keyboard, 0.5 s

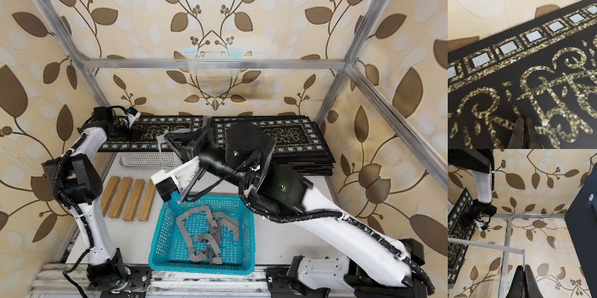R -116 292 271, -87 -1 50, 1 -100 -2, 1. L -412 643 638, 38 67 64, 87 -1 -50, 0. Camera 798, 0 77 64, 100 1 0

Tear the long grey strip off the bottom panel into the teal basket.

R> d45 f24 s46 k7 q2 l13 x1
